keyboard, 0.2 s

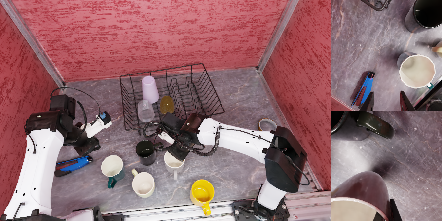R 39 753 312, -14 99 9, 60 1 80, 8. L -268 650 303, 17 96 22, 69 4 -73, 36. Camera 854, -2 83 56, 100 2 0

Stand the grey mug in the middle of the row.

R> a1 f10 x8 L> x1
